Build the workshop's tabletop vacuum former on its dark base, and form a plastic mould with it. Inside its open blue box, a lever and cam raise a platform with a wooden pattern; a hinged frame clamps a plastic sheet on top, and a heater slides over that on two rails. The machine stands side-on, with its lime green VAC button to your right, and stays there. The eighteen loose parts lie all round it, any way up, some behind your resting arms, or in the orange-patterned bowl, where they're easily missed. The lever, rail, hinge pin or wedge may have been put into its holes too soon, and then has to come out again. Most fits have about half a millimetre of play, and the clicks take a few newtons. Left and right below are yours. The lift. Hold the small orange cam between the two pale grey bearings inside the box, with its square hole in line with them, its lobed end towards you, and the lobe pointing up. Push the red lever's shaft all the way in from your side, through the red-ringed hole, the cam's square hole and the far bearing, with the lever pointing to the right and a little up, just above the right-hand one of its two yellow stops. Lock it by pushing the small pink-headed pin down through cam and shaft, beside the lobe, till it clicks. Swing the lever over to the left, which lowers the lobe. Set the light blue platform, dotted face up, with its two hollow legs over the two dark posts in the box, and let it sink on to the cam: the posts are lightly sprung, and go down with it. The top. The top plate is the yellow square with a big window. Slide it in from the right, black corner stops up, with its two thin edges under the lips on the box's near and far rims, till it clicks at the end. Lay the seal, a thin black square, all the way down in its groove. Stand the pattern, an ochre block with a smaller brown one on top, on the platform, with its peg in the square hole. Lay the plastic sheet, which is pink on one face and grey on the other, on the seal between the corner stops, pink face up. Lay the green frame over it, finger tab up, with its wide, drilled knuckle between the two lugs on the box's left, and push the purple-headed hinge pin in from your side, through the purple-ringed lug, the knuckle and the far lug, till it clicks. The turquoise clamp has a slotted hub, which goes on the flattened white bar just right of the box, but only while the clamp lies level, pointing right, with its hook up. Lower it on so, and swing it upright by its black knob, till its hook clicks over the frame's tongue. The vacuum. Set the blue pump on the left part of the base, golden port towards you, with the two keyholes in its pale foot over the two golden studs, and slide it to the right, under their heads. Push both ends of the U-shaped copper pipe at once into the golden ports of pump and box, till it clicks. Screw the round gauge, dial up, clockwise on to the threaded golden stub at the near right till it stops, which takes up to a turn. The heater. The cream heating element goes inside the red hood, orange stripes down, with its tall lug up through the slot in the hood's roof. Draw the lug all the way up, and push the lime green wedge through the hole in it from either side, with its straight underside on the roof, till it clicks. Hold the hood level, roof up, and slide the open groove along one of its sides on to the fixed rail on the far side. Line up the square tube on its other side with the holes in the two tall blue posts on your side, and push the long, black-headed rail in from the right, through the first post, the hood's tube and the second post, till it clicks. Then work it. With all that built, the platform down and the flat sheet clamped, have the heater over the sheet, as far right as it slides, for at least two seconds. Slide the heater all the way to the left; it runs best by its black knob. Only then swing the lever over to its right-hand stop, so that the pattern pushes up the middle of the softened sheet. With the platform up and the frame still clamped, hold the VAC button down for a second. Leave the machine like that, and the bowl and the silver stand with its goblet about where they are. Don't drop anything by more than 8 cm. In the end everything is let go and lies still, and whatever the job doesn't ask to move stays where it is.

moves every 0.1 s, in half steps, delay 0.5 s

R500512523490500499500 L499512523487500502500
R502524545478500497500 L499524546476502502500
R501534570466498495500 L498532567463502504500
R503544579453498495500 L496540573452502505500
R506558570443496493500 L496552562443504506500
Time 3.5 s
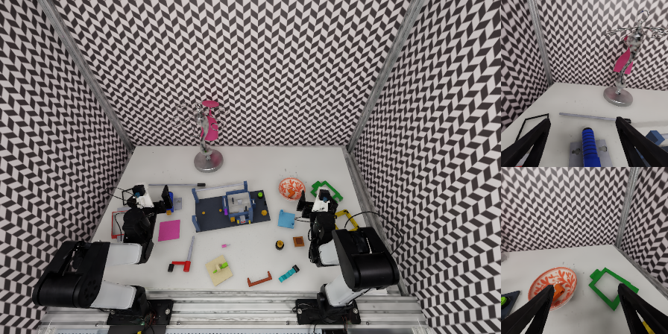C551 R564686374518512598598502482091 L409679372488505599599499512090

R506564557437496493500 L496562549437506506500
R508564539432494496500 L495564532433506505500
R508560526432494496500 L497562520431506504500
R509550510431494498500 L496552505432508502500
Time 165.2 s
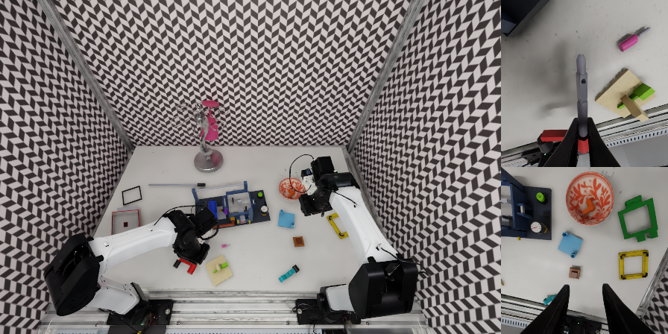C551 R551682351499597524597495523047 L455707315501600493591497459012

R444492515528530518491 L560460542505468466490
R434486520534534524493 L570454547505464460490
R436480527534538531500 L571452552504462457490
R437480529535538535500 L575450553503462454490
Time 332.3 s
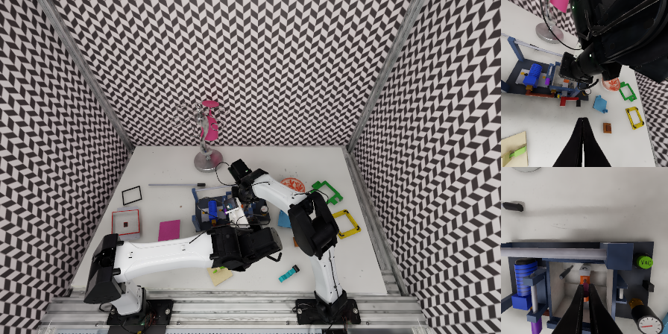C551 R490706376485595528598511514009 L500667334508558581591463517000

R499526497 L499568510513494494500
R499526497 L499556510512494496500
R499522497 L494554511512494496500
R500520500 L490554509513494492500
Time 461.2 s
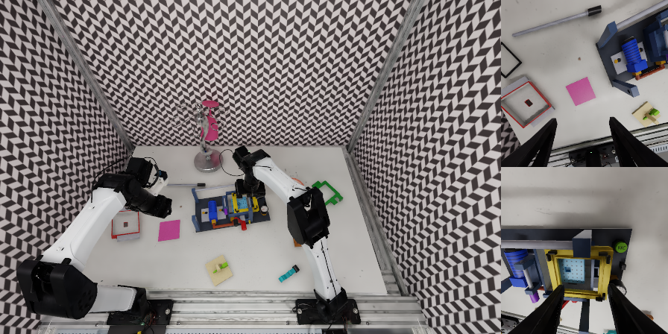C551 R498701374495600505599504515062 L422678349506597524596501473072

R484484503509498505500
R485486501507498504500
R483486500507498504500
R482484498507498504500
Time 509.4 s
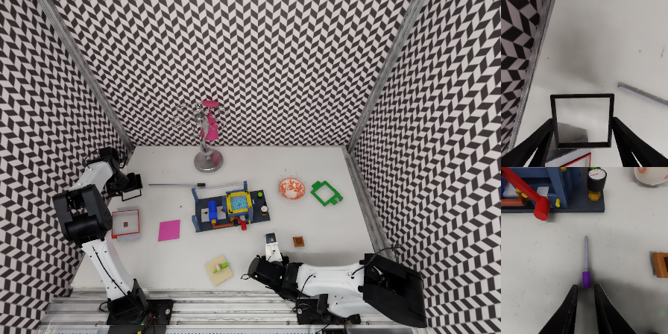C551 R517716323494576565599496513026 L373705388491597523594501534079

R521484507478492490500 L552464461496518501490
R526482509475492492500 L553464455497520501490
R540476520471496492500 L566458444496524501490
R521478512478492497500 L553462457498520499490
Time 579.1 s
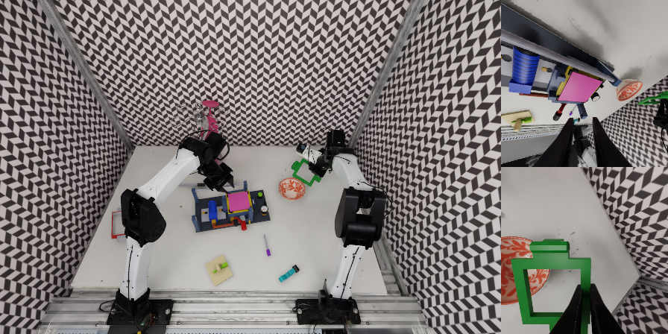C551 R562690407484580558554458573012 L481681373543590497570469564026

R391434498552450507490 L484404467465476454500
R391432490552450507490 L486400466467478453500
R393432486552450507490 L489398464466478450500
R396432477554450508490 L515432463473486461500
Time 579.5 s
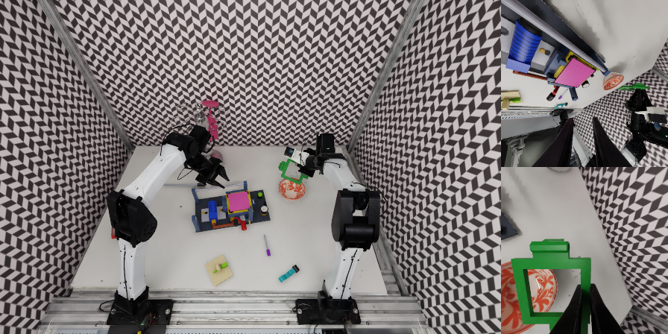C551 R547688408468569565539447576012 L477672373559580494554466577026

R398432471554450508490 L539462465483494471500
R400432464554450508490 L539476473490498480500
R402428458554450508490 L531476479496502486500
R405428451556452509490 L518468485500502487500
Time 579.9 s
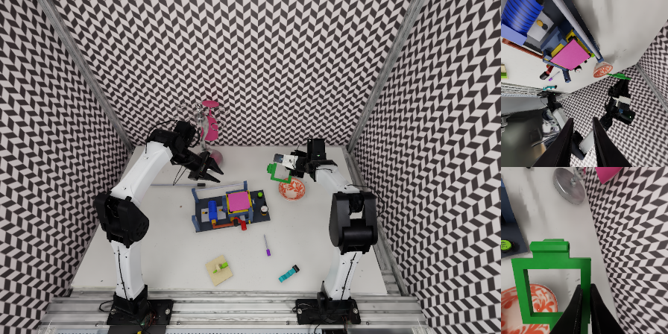C551 R532685407452557567524435572012 L473662372574566493536469588026

R409430444556452509490 L509468486501500490500
R414432437556452509490 L508470484501502490500
R417434434556452511490 L506470483501502490500
R421434429556452511490 L506474483501502492500
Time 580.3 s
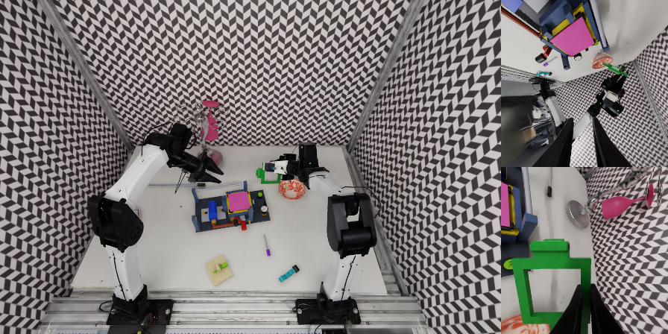C551 R519683402437544564510423563012 L475660370581558491528476593026

R423436423556454511490 L505482487
R427438416556454511490 L503494491
R434440410556454511490 L501504496
R439440407557456511490 L500506500
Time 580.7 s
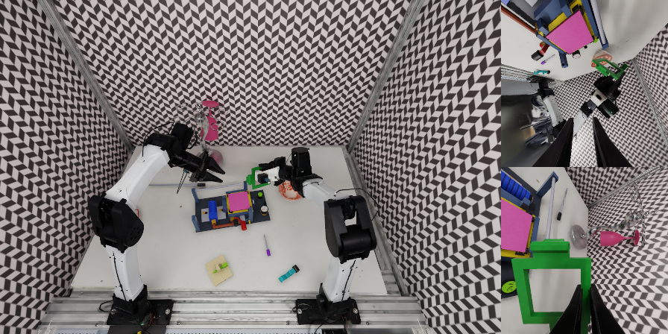C551 R507679394423531556500412548012 L476659370582556491527475593026

R444444403557456511490
R459450427545466511490
R465454424545466511490
R468456421545468511490
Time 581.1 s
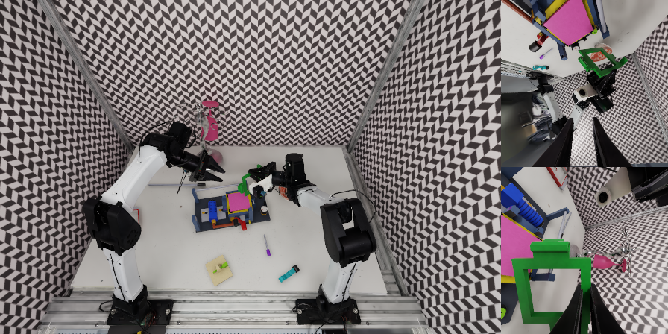C551 R496676383412518544495405530012 L477656368584553491527473593026

R471464429539472509490
R472462427538472511490
R478462433537474510490
R481468432535476510490
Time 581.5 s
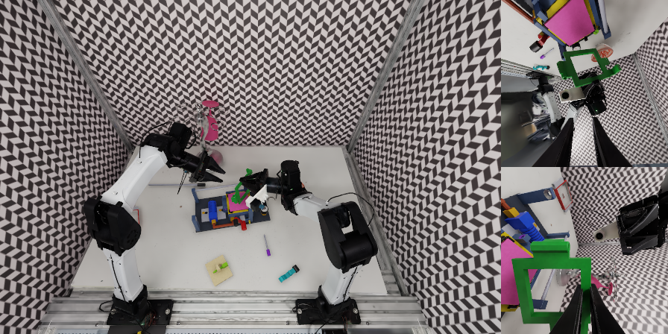C551 R489673372405508529495401510012 L477656368584553491527474593026

R483468439531478508490
R487470447529480508490
R490474454525484507490
R491476457521486507490
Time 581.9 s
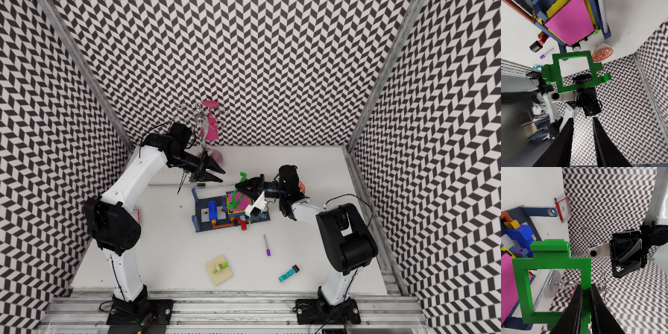C551 R486671363402502518497400496012 L477656368584553491527474593026

R491478459519486506490
R492480461519488506490 L499504502
R492480461519488506490 L499504502
R494480462517488506490 L499506502
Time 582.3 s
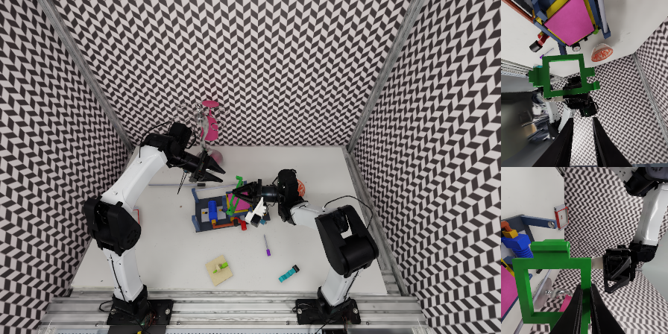C551 R484670356401498510501401486012 L477656368584553491527473593026

R494480468515490505490 L499506502
R496480475513492505490 L499506502
R496482480511494504490 L500506500
R496484480509496503490 L500506500
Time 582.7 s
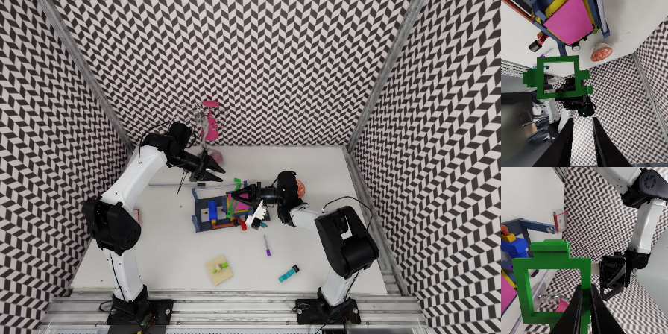C551 R483669353400496505503402480012 L477655368584553491527473592026

R498484480509496505490 L500506500
R498484482507496504490 L500506500
R498486487507496504490 L500506500
R498490493 L500504500
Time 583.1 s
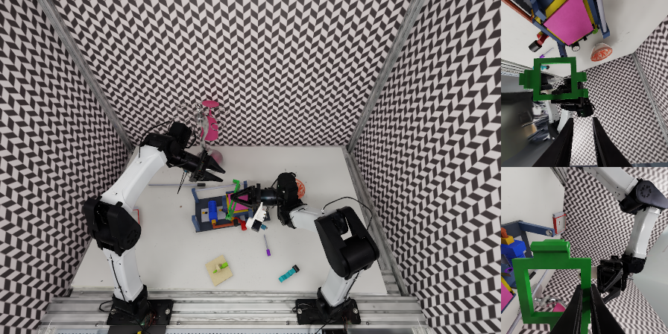C551 R483669351400495503504403477012 L477655368584553491527473592026

R499496496
hold
hold
hold
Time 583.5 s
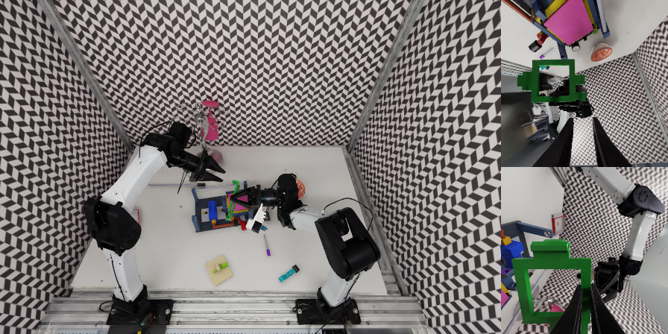C551 R482668350400494501505403474012 L477656368584553491527473592026

hold
hold
L507506498
L514510496
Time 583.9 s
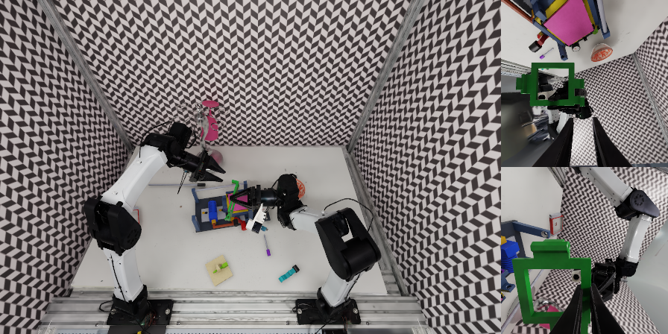C551 R482666349400493500507404473012 L477656368584553491527473593026

L521514494
L525510496504498501500
L523502500506496500500
L521494501509496499500
L515484501510496497500
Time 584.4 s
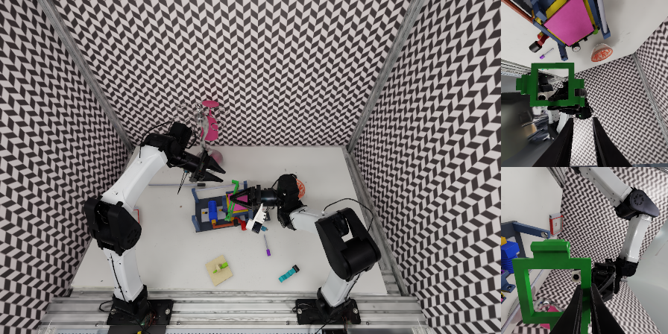C551 R482666349400493500507404473012 L477656368584553490527474593026

L512478502510496497500
L511476499510498497500
L511474498510498497500
L511478498510498497500
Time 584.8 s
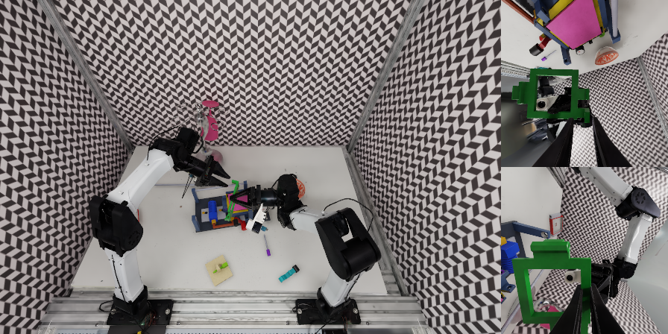C551 R482666349400493500507404473012 L481662366583555488528477593026

L507478498510498497500
L503474499510498497500
L501470498510498497500
L499470497508498496500
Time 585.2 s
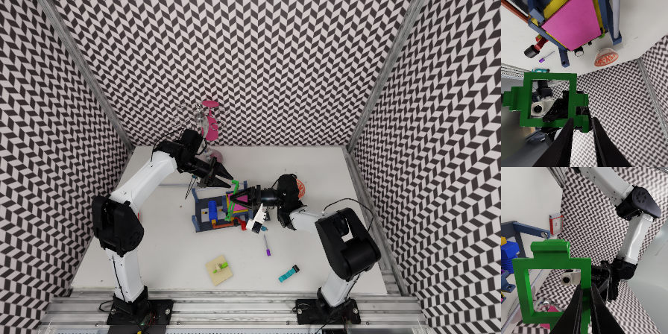C551 R482666349400493500507404473012 L484664367583555489528477593026

L499470497508498496500
L499470497508498496500
L499472496508500496500
L499480497505500498500
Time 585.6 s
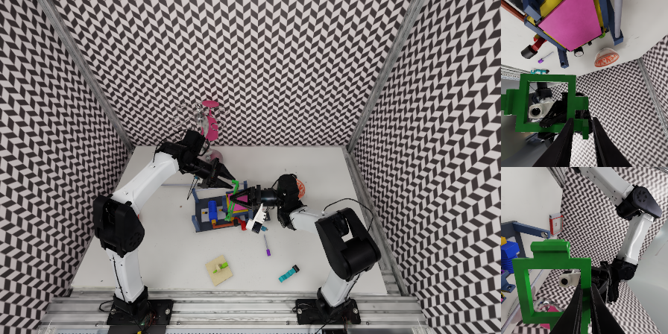C551 R482666349400493500507404473012 L485665367582556489528477593026

L501492498
hold
hold
hold
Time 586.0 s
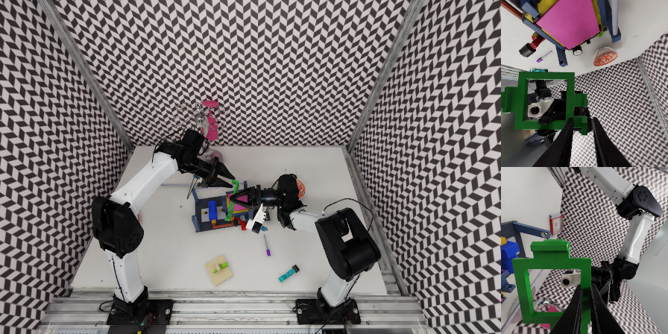C551 R482666349400493500507404473012 L485663367583555491527475593026

L504504501
L506504500
L510506501
L511510499
L508510501
L504510501
L501508503
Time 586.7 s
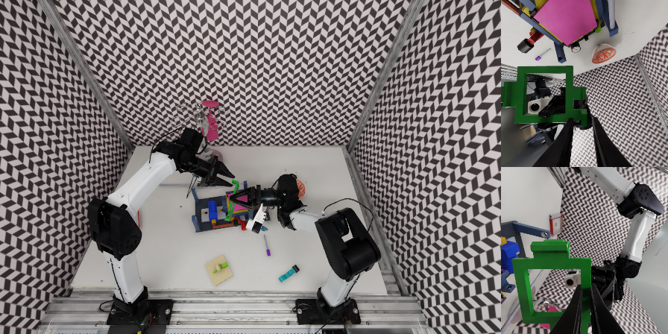C551 R482666349400493500507404473012 L485661366583555492527473593026

L499508504
L499508502
L499506502
L499506502
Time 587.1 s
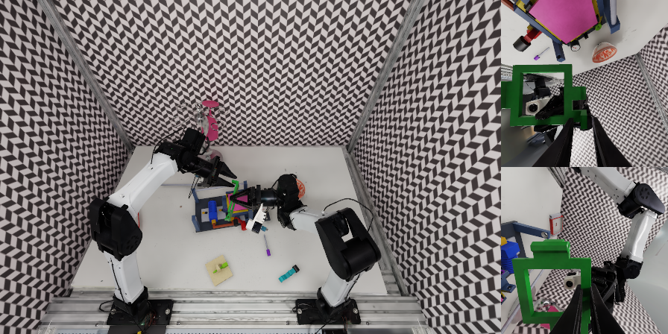C551 R482667349400493500507404473012 L487661366584554491527473592026

L499506502
L499506502
L500504500
L499504502
L499504502
L500504500
hold
L500504500
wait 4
L499502502500500500492
L499502502500500500492
